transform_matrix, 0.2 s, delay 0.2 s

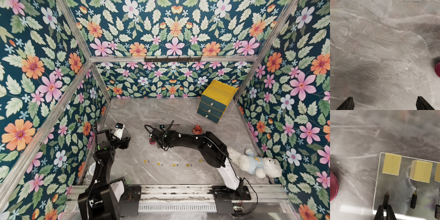R 305 75 22, 41 6 -91, 16 -99 1, 3. L 294 327 126, 73 -21 -65, -27 -96 1, 69. Camera -113 62 906, 63 0 -78, 0 -100 -1
right matrix: 0.896 0.161 0.414 0.305 0.148 -0.987 0.062 0.075 0.418 0.006 -0.908 0.022; gripper: 0.003
left matrix: 0.634 -0.265 0.727 0.294 -0.164 -0.964 -0.209 0.327 0.756 0.013 -0.655 0.126; gripper: 0.069

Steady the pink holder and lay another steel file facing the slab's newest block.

right matrix: 0.880 0.152 0.450 0.314 0.138 -0.988 0.065 0.076 0.454 0.005 -0.891 0.026; gripper: 0.000
left matrix: 0.636 -0.259 0.726 0.294 -0.163 -0.966 -0.202 0.329 0.754 0.011 -0.657 0.125; gripper: 0.070
